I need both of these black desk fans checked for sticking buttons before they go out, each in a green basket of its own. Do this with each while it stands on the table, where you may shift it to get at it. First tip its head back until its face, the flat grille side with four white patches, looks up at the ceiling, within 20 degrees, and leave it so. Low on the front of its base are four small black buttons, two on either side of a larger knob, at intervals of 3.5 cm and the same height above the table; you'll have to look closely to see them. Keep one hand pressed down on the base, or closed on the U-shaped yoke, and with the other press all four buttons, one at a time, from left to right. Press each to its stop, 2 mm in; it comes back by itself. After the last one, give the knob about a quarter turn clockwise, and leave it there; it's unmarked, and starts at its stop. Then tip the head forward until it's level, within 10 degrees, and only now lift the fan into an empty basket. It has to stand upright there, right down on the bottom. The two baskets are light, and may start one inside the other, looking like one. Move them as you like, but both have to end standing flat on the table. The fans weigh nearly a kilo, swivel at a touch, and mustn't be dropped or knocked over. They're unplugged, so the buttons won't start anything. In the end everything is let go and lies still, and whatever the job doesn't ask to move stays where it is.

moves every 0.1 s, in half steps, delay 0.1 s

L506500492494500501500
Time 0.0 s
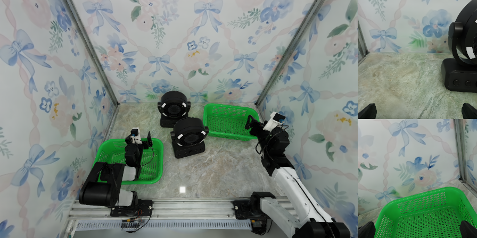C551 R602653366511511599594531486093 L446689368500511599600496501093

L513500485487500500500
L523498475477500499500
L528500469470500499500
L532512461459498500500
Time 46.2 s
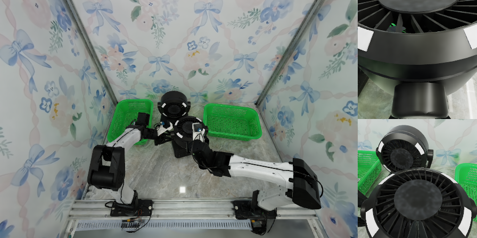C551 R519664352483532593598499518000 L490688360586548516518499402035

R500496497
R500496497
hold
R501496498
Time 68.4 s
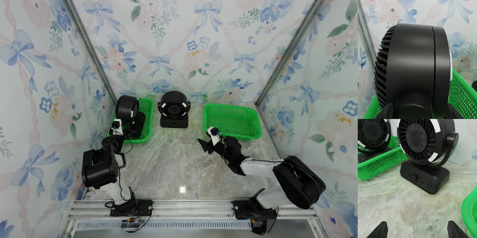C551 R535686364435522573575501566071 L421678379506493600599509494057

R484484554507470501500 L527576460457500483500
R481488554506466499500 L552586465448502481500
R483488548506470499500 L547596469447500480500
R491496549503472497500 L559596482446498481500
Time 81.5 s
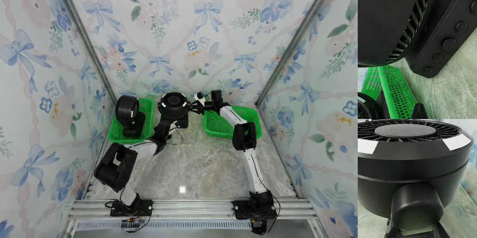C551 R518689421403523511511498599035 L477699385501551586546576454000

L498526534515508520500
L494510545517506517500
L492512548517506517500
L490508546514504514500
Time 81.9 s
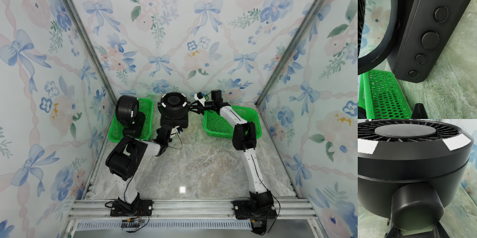C551 R518689421403523511511498599035 L477710387500552586533581451000

L492490545516502508500
L496476546517502504500
L497476542516502503500
L495478537513500503500
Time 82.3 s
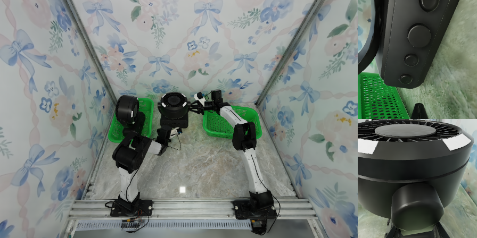C551 R518689421403523511511498599035 L476715392498551586526583452000

L493482533512500502500
L495482532510500500500
L493484531510500500500
L494484529510500500500
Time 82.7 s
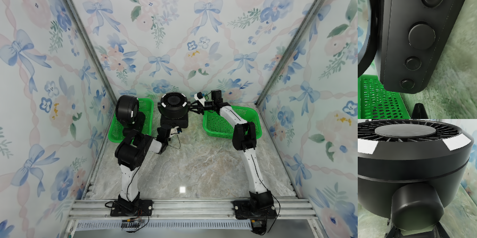C551 R518689421403523511511498599035 L475716395497550587524585452000

L498482524510502500500
L499478520510502498500
L500476518510500498500
L500474518509500495500
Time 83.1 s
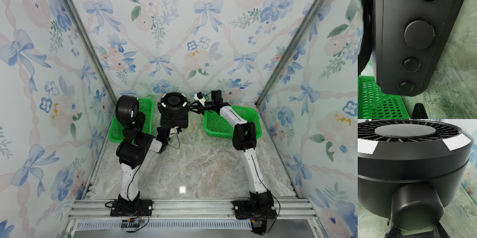C551 R518689421403523511511498599035 L474717396496550587522585452000

L502474517509500495500
L500476516509500495500
L500480513508500496500
L501484508505500497500
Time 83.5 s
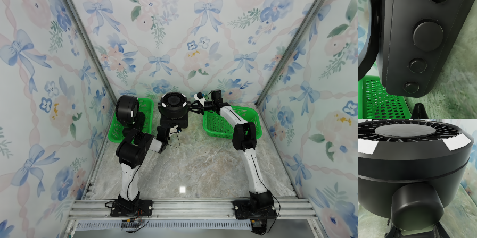C551 R518689421403523511511498599035 L474716397496548588523586454000

L503490505
L503494503
hold
hold
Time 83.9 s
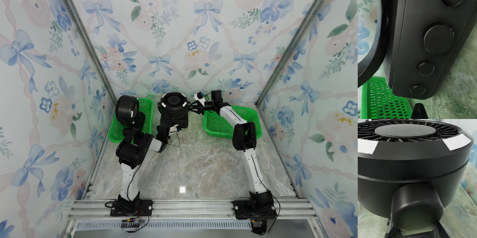C551 R518689421403523511511498599035 L474714398496546589523587456000

hold
R500502500 L499506517
R502506501 L499514536
R500506500 L499516533
R500506500 L499522514
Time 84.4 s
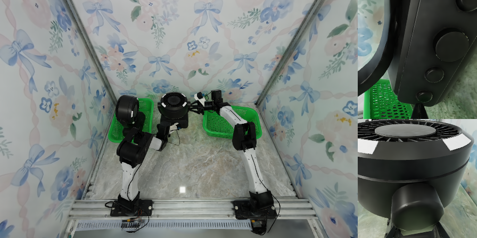C551 R518689421403523511511498599035 L474714402497545589525587458000

R500506500 L500520497
R500506500 L501516496
R500506500 L502520501
R500506500 L501524508
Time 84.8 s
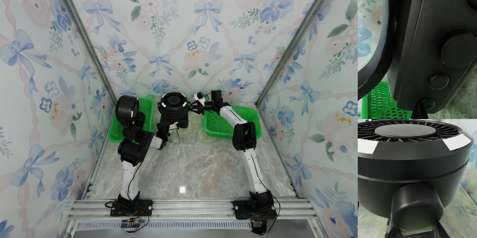C551 R518689421403523511511498599035 L474714403497545589525587457000

R500506500 L500526513
R500506500 L500522516
R500506500 L500520510
R500506500 L500518510
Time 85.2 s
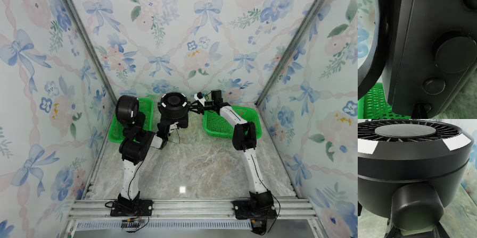C551 R518689421403523511511498599035 L474716405496545589524587457000

R498506499 L497508485
R498506499 L496496463
R498506499 L526496465498504493500
R498504499 L558494470498506483500
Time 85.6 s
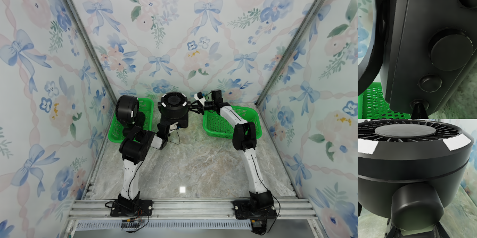C551 R518689422403523511511498599035 L474717403496546589524587457000

R498504499 L565484487502506481500
R498504499 L554488498503504484500
R498506499 L528492510502502488500
R500504500 L510498510501498493500
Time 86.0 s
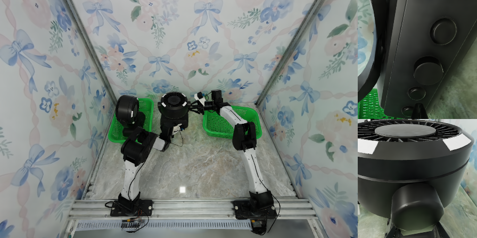C551 R518689422403523511511498599035 L481716402502545589528586456000

R500506500 L506506502
R500504500 L504516495
R500504500 L504516495
R500504500 L503520503
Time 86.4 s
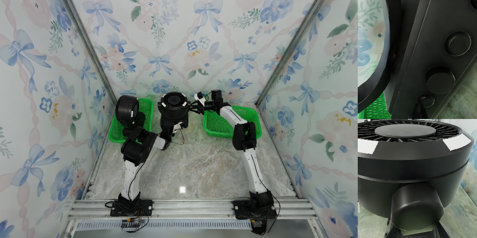C551 R518689422403523511511498599035 L482714403503543590530586458000

R500506500 L504524508
R500506500 L503526513
R500506500 L504522514
R500506500 L502518510
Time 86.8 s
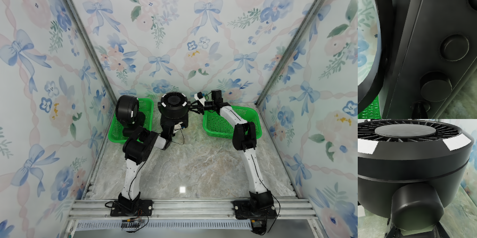C551 R518689422403523512511498599035 L483716404502544590530585457000

R500504500 L502516507
R500506500 L501502483
R500504500 L500488459
R500506500 L530488455495502496500
R500504500 L556482458496502492500
R500504500 L569470476502504488500
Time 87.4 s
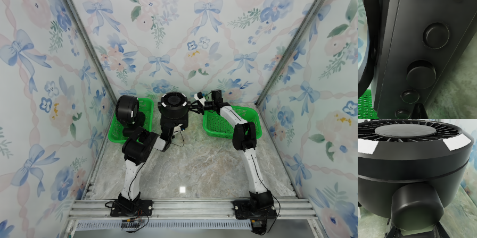C551 R518689422403523512511498599035 L484718400503547588530584455000

R500506500 L574474491503502487500
R500506500 L570478509503498487500
R500506500 L561484514502496488500
R498504499 L539506512499496494500
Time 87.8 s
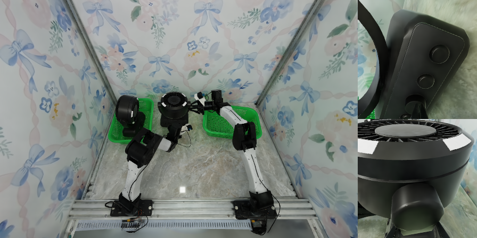C551 R518689422403523512511498599035 L497714400510544589534583456000

R500506500 L512530505494496501500
R500506500 L493532502492494504500
R500506500 L493522499495494503500
R500506500 L496508499497494503500
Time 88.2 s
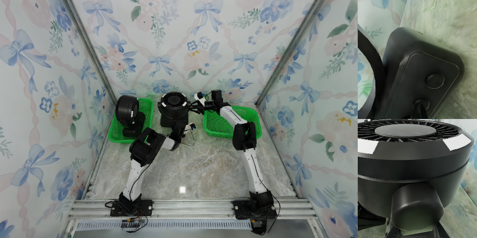C551 R518689422403523512511498599035 L501715402511544589535582455000

R500504500 L496506499
R500506500 L493512505
R500504500 L494518511
R500504500 L494522516
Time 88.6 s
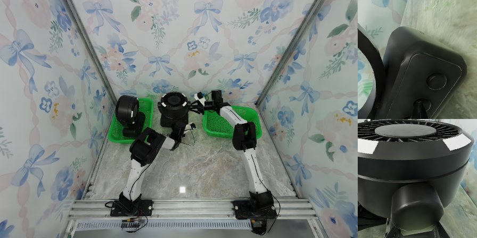C551 R518689422403523512511498599035 L501716402510544589536582455000

R500504500 L496522517
R500506500 L498518512
R500506500 L497518510
R500506500 L496504489
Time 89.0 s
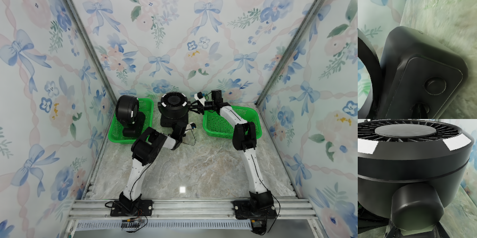C551 R518689422403523512511498599035 L501716403508544589535583456000

R498504499 L495492468
R500504500 L524492468496504492500
R500506500 L555492471496508483500
R500506500 L567478485499508479500
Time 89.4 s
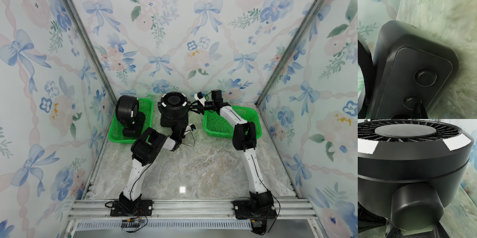C551 R518689422403523512511498599035 L501718401508546588536581454000

R500506500 L554480498501506483500
R498504499 L528490510500504490500
R500504500 L511502509
R500506500 L506510502
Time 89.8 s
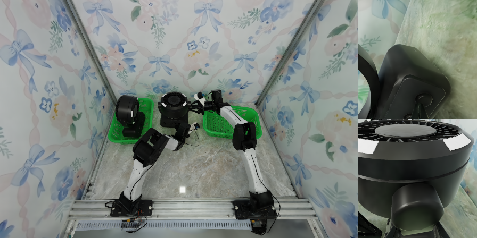C551 R518689422403523512511498599035 L509715401514543589541579455000

R498506499 L504514495
R500504500 L502512494
R500506500 L503516503
R500506500 L504520508
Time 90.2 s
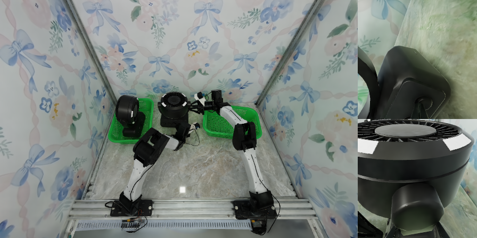C551 R518689422403523512511498599035 L509715401515544589541579454000

R500506500 L504522514
R500506500 L502520517
R500506500 L499516517
R498506499 L499516520
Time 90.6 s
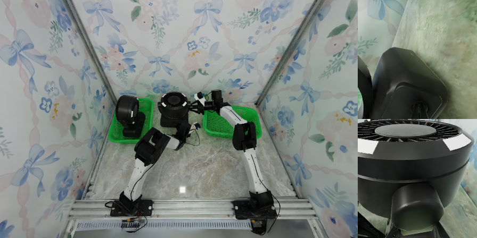C551 R518689422403523512511498599035 L510717402515544589541579454000

R498506499 L499516520
R498506499 L499518517
R498504496 L495504488498500493500
R500504497 L493490461497496487500
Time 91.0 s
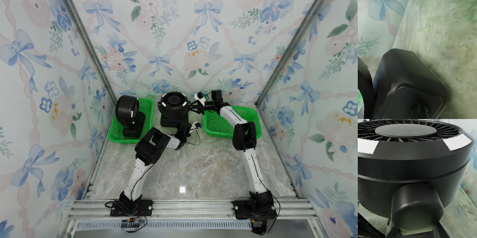C551 R518689422404523512512498599035 L511716403514544589541579454000

R500506497 L493490461497496487500
R500504497 L465482471501492477540
R500504497 L451460491510488466540
R500506497 L449452496512488466529
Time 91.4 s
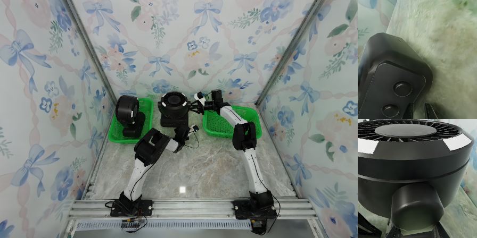C551 R518689422404523512512498599035 L507721398514547587546575452026

R500506497 L448454504514488465505
R500504497 L458456504512488466500
R500504497 L465456502513490469500
R500506497 L473454501513492472500
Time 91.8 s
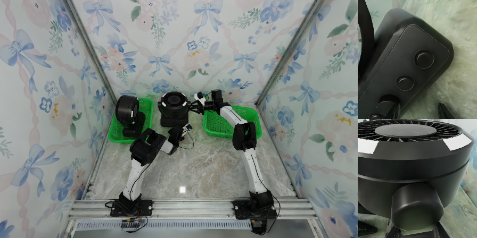C551 R518689422404523512512498599035 L498721398513544589559569458043

R500506497 L477454502513494475500
R500504497 L485454503511496480500
R500504497 L489456507512496479500
R500504497 L488460508512494476500
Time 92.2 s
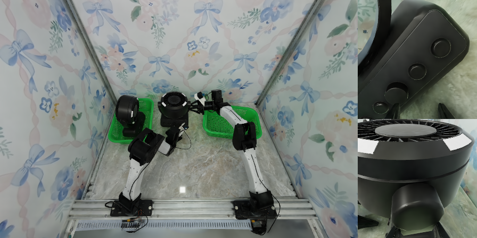C551 R518689422404523512512498599035 L495720398513541590566564461043

R500504497 L485464509512492473500
R498504496 L481470510510490472500
R498506496 L485476509508492478500
R500506497 L490482502507496485500
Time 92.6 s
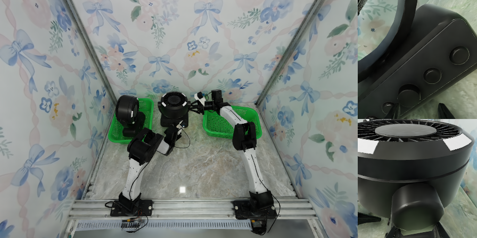C551 R518689422404523512512498599035 L493718400513537592574558466043

R500504497 L496486499505498491500
R500504497 L497490497504500495500
R500504497 L497494495
R500506497 L497494495
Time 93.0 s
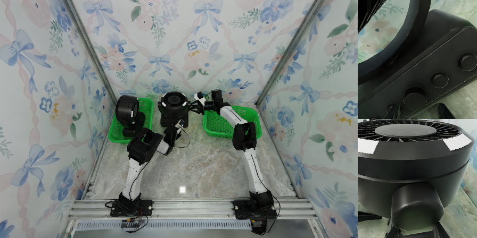C551 R518689422404523512512498599035 L493716400513535593577555468043

R498504496 L495494496
R500504497 L498492499
R500506497 L499490502
R500506497 L499490502
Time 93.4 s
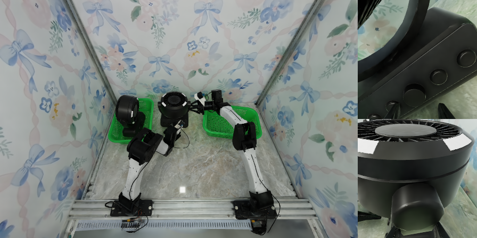C551 R518689422404523512512498599035 L492717400514535593577555468043

R500504497 L499492502
R500504497 L500492500
R498504496 L500492500
R498506496 L500492500
R498502499 L501494511
R500500500 L503496518
L502498523
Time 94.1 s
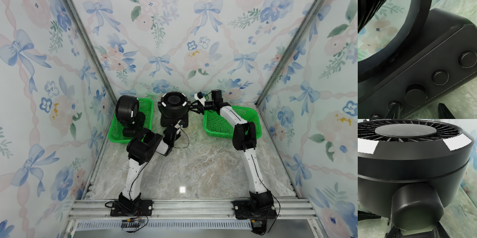C551 R518689422404523512512498599035 L492716400514534593578555468043

L505502525
L505514522
L504524514
L502532507493502505500
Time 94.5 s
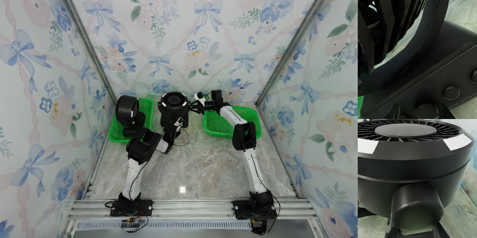C551 R518689422404524512512498599035 L492712403514530594579554471043

L500538503491502505500
L502538501491502505500
L501540506492502506500
L502542510492502506500
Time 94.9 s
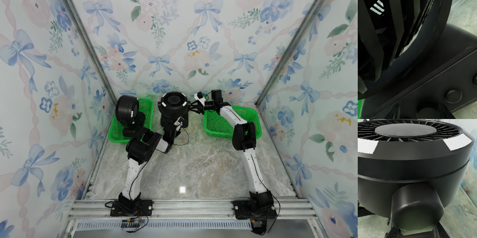C551 R518689422404524512512498599035 L492712404515530594579554470043

L501536508493500505500
L501528506493500505500
L500522503496500505460
L500520503496500505460
